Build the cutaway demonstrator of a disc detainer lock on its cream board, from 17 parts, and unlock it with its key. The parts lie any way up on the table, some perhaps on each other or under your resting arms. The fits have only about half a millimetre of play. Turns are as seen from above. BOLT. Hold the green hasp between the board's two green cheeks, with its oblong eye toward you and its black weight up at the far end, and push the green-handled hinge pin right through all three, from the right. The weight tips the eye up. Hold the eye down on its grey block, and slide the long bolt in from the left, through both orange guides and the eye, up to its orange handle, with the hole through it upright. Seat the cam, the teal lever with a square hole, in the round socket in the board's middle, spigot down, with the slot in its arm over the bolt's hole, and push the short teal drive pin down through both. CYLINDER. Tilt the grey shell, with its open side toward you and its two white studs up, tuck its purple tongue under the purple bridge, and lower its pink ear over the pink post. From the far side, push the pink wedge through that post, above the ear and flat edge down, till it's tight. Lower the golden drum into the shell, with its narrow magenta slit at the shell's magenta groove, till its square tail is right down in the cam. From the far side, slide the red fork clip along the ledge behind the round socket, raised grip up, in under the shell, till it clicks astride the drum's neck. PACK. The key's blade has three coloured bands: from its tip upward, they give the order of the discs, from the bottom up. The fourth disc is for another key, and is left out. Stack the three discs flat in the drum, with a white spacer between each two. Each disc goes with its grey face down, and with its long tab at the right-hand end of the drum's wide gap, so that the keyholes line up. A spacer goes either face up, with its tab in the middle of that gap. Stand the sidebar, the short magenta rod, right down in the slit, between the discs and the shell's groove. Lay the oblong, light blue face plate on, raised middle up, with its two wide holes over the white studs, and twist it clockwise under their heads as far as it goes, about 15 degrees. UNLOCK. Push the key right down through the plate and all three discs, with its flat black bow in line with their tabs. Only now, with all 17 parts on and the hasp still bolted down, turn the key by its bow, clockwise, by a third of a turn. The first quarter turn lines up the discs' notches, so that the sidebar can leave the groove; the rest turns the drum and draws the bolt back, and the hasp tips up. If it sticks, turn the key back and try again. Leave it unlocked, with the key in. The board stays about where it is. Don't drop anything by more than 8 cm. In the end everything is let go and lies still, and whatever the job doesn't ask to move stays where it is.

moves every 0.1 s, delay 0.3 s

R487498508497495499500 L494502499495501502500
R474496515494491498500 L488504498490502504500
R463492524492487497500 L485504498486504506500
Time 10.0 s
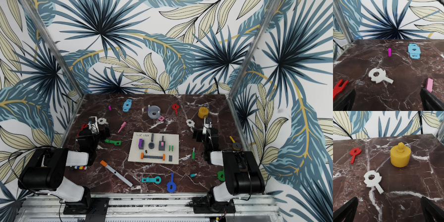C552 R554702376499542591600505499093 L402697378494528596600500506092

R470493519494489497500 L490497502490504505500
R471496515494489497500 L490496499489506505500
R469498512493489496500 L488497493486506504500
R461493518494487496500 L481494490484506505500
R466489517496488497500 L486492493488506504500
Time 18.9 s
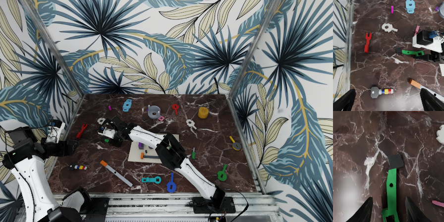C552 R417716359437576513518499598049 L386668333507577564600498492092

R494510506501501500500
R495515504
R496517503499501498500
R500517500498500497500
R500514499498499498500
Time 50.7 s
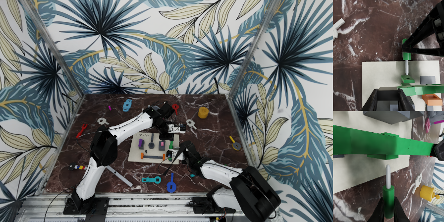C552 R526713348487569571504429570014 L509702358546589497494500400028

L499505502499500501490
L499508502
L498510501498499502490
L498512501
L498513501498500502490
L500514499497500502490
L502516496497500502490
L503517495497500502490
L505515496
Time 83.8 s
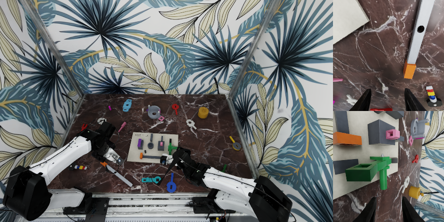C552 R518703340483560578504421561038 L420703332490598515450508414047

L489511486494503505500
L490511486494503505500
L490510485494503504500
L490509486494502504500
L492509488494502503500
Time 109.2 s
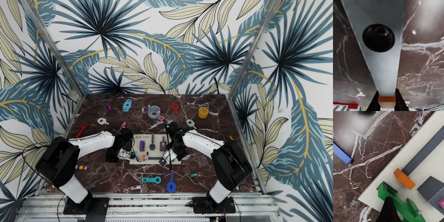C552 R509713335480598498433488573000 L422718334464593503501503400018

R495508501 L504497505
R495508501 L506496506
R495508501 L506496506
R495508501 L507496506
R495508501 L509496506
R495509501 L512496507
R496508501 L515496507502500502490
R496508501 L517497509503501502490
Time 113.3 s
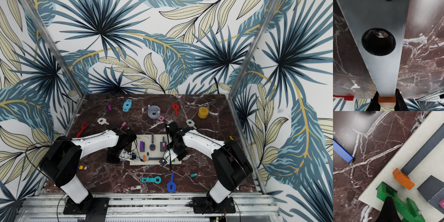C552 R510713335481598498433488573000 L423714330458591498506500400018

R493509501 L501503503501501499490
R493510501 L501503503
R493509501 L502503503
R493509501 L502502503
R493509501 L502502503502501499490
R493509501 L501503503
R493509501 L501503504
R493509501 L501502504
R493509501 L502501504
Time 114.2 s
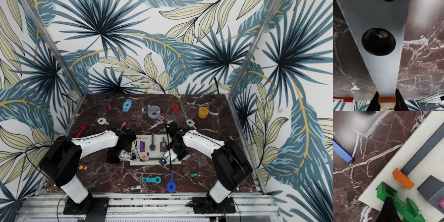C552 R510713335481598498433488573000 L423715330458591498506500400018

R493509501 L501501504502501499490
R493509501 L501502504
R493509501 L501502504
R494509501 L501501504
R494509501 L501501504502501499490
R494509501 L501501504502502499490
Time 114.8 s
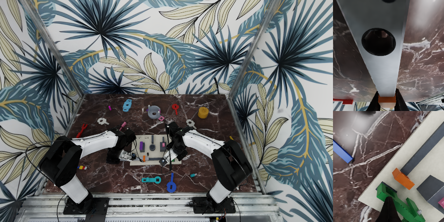C552 R510713335481598498433488573000 L423716330459591498506500400018

R494509501 L501501504502502499490
R494509501 L501500504502502499490
R494509501 L501500504502502499490
R494509501 L501501504502502499490
R494509501 L501501504502502498490
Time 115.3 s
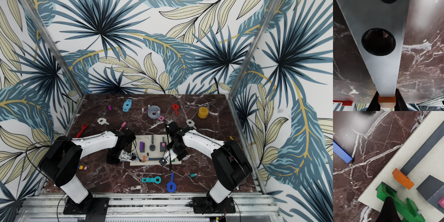C552 R510713335481598498433488573000 L423717330460592498506500400018

R494509501 L501501504
R494509501 L501501504
R494509501 L501501503
R494509501 L501501502
R494509501 L501502502
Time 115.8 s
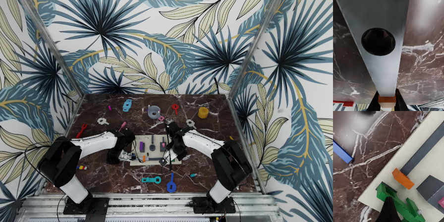C552 R510713335481598498433488573000 L423717331461592500505502400018

R494509501 L501502502
R494509501 L501501501
R494509501
R494509501
R494509501
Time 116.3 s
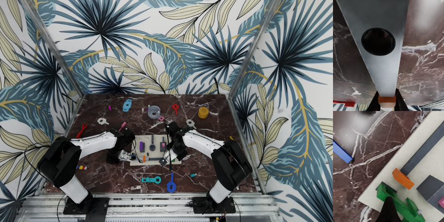C552 R510713335481598498433488573000 L423717331461592500504502400018

R494509501
R494509501
R494509501
R494509501 L500501500500499499490
R494509501 L500502500
R494509501 L500502500500500498490
R494509501 L500502500
R494509501 L500503500
R494509501 L501503500
R494509501 L500503499
R494509501 L500503498
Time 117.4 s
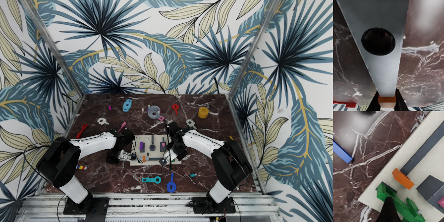C552 R510713335481598498433488573000 L423718332462593502503503400018

R494509501 L502502499
R494509501 L505502499
R494509501 L508501500
R494509501 L508501500
R494509501 L510501501
R494509501 L512501502
R494509501 L515501502
R494509501 L517501502
R494509501 L520501502
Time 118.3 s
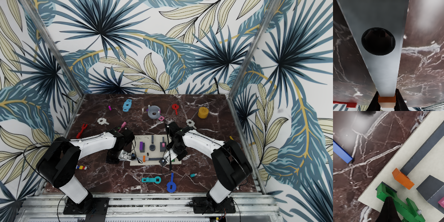C552 R510713335481598498433488573000 L423718332462593502502503400018

R494509501 L522502502500499499490
R494509501 L525503503
R494509501 L525504504
R494509501 L527504505502500497490
R494509501 L530505506502501497490
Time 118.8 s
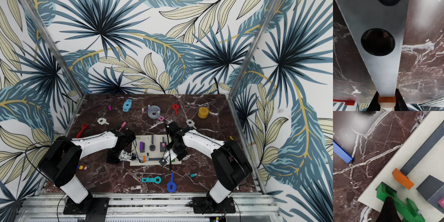C552 R510713335481598498433488573000 L423717331460591499504501400018

R494509501 L500500500500500500490
R494509501 L500500500
R494509501
R494509501 L503499501
R494509501 L503499501
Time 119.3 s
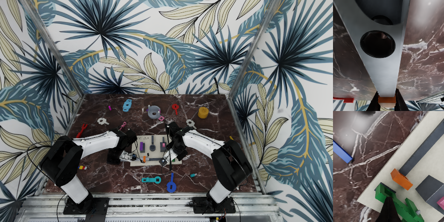C552 R510713335480598498433488573000 L423716330458591498505501400018

R494509501 L503499501
R494509501 L502499501
R494509501 L502500502
R494509501 L502500502
R494509501 L502501502501500499490
R494509501 L502501502
R494509501 L502501502501500498490
R494508501 L502501502
R494509501 L502501502
R494509501 L502501502
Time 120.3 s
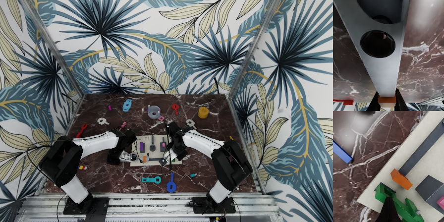C552 R510713335480598498433488573000 L423717330459591499505501400018

R494509501 L502501501500500498490
R494509501 L501502501
R494509501 L501502501
R494509501 L500502501500499498490
R494509501 L500502500
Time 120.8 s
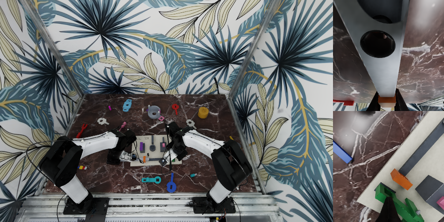C552 R510713335480598498433488573000 L423717330460591499504501400018

R494509501 L500502500
R494509501 L500503499500499498490
R494509501 L500503499500498497490
R494509501 L501503499500499497490
R494509501 L501503498
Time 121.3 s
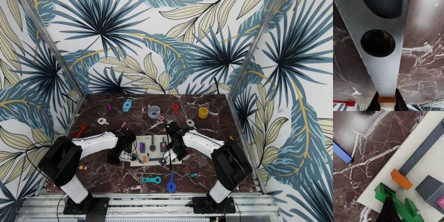C552 R510713335480598498433488573000 L423717331461592500503502400018

R494509501 L501503497
R494509501 L504502498
R494509501 L506502499
R494509501 L509501500
R494509501 L508501500498498499490
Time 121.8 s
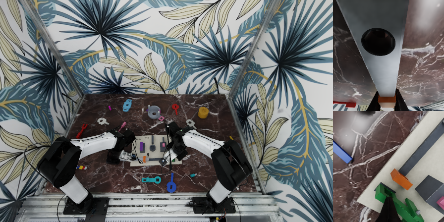C552 R510713335480598498433488573000 L423717331462592501502502400018

R494509501 L510501500
R494509501 L512502501
R494509501 L515502501
R494509501 L518502501
R494509501 L520502501499498499490
R494509501 L523502501
R494509501 L525503502
R494509501 L528504503
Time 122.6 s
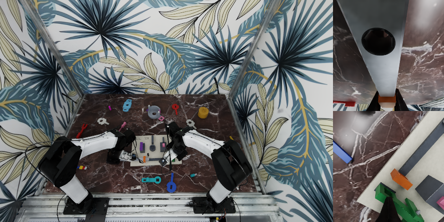C552 R510713335480598498433488573000 L423717331461592500503501400018

R494509501 L530504505501500497490
R494509500 L532505506501500497490
R494509500 L534506507502500496490
R494509500 L500500500500500500490
R493509500 L500500500
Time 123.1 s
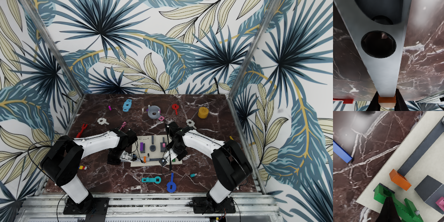C552 R510713335481598499433488573000 L424715329458591497505500400018

R492509500
R492509500 L502499501
R492509500 L502498501
R492509500 L501499501
R493509500
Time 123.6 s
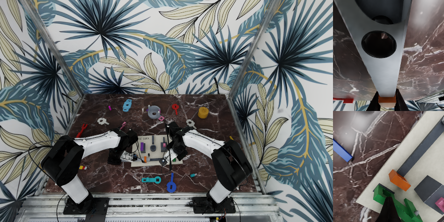C552 R510713335481598499433488573000 L425715329458591497506500400018

R492509500 L501500501501499500490
R492509500
R492509500 L501500501
R493509500 L501500501
R493509500 L500501501501499499490
R493509500
R493509500 L500500500
R493509500 L500499500502499499490
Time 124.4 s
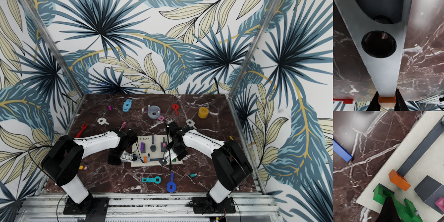C552 R510713335481598499433488573000 L425716329458591497506500400018

R493509500
R493509500 L500499500
R493509500
R493509500 L499499499
R493509500 L499500499502498499490
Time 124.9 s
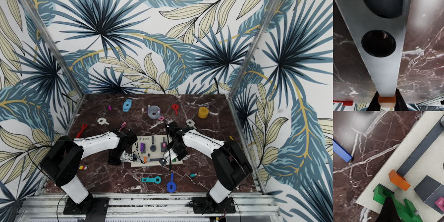C552 R510713335481598499433488573000 L425717329460591498505500400018

R493509500
R493509500 L499500499
R493509500 L499500499
R493509500 L499501498
R493509500 L499501498
R493509500 L498502498501498499490
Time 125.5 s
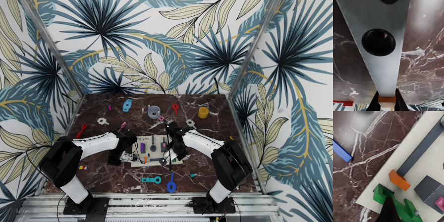C552 R510713335481598499433488573000 L425717329461592499505502400018

R493509500 L498502498
R493509500 L498502498
R493509500 L498502498
R493509500 L498502498500498499490
R493509500 L498502498
R493509500 L498502497
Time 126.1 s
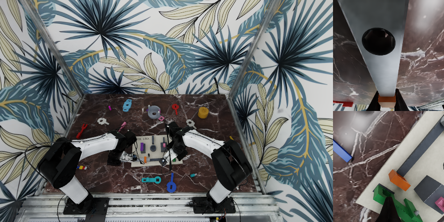C552 R510713335481598499433488573000 L425717329462592501505503400018

R493509500 L498502497
R493509500 L501502498
R493509500 L504501499
R493509500 L506500500
R493509500 L506500500
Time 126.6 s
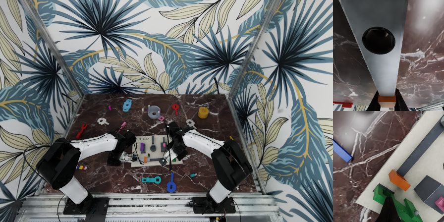C552 R510713335481598499433488573000 L425718329463593501506504400018

R493509500 L507500501
R493509500 L509500502
R493509500 L511500503
R493509500 L514500504500500501490
R493509500 L517501504
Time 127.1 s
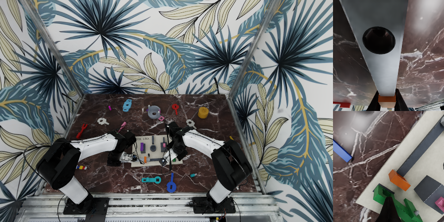C552 R510713335481598499433488573000 L425717328463593500507503400018

R493509500 L520501505
R493509500 L522502506501501501490
R493509500 L521503508
R493509500 L523503510503503499490
R493509500 L526503511503503498490
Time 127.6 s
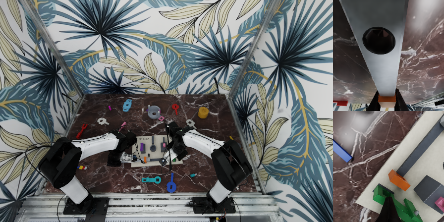C552 R510713335481598499433488573000 L425716327460592497510501401018

R493509499 L529504512503503498490
R493509499 L531505512503504497490
R494509499 L500500500500500500490
R493509499 L500500500
R493509499
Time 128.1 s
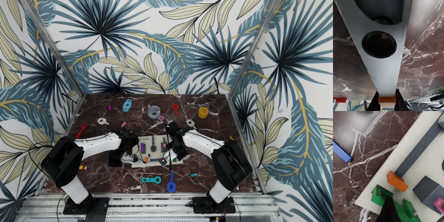C552 R510713335481598499433488573000 L426715326457590495511500401018

R494509499 L502499501
R494509499 L502499501
R494509499 L502499502
R494509499 L501500503
R494509499 L501500503
R494509499 L501500503
R494509499 L501501503
R494509499 L501501503500502499490
R494509499 L501501503
R494509499 L501501503
R494509499 L501500504
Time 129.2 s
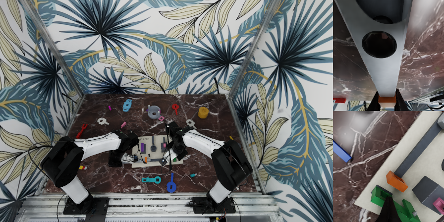C552 R510713335481598499433488573000 L426716326458591495512500401018

R494509499 L501500504
R494509499 L501500504499502499490
R494509499 L500500504
R494509499 L500501504499503499490
R494509499 L501501504499503498490
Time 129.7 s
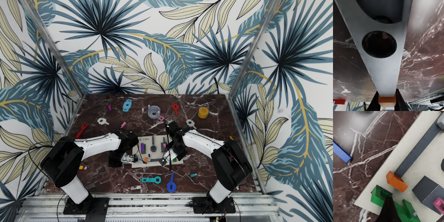C552 R510713335481598499433488573000 L426716326459591495512500401018

R495509499 L501501503
R495509499 L501501502
R496509498 L501501502
R496509498 L501501501
R496509498 L501501502
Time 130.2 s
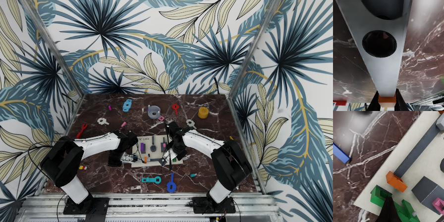C552 R509713335480598499433487573000 L425717327460591495511500401018

R496509498 L501502502499502498490
R496509498 L501502502499502498490
R496509498 L501502502499502498490
R496509498 L501502502499502498490
R496509498 L500503501499502498490
R496509498 L500503500
R496509498 L500503499
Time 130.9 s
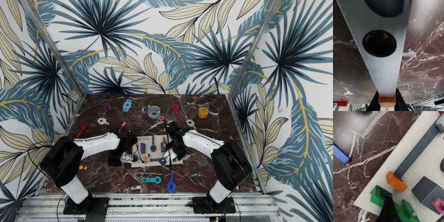C552 R509713335480598499433487573000 L425717327460592496509500400018

R496509498 L500503498498500498490
R496509498 L500504498
R496509498 L500504498
R496509498 L499503498
R496509498 L502502498
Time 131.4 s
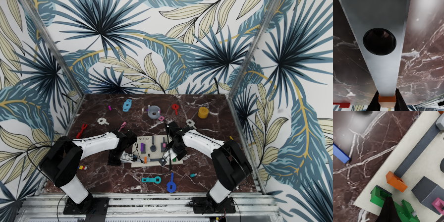C552 R509713335480598499433487573000 L425717328462592497507499400018

R496509498 L505501499
R496509498 L508500500
R496509498 L507500500
R496509498 L508500500
R496509498 L510500501
R496509498 L513500501
R496509498 L515501502499500501490
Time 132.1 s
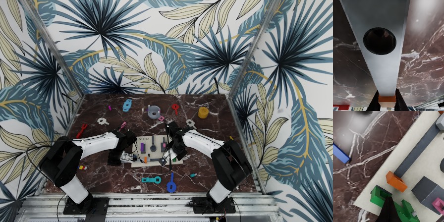C552 R509713335480598499433487573000 L425718328463593496507499400018

R496509498 L518501502
R496509498 L521502502
R496509498 L524503502
R496509498 L526503502
R496509498 L529503503
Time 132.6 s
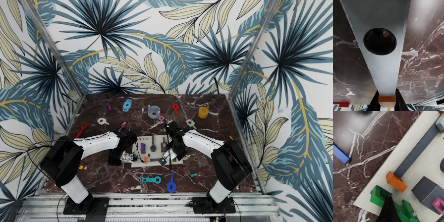C552 R509713335480598499433487573000 L425717328460592496508499400018

R496509498 L531504503500500497490
R496509498 L532505504500500497490
R497501498 L528504505
R494499497 L525504505500501497490
R494498497499498502500 L527505505500502497490
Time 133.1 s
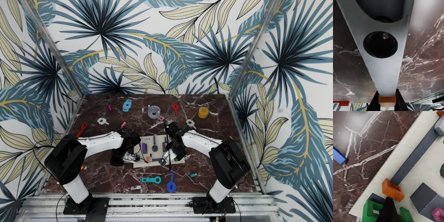C552 R509715336481598499433488573000 L428716327459591494509498400018

R493498497499498503500 L529506506500502496490
R492498497499498503500 L500500500500500500490
R491498497499498504500 L500500500
R491498497499498504500
R491497497499498504500 L502498501
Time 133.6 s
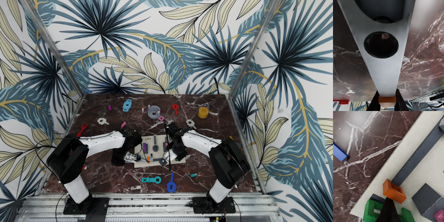C552 R511716336483599499432489573000 L429715327458590493510498401018

R491498497499498504500 L502498501
R492498497499498504500 L502498501
R492498497499498504500 L501498501
R492498497499498504500 L501499501
R492498497499498503500 L501499501501500500490
R492498497499499503500 L501499500
R493498497499499503500
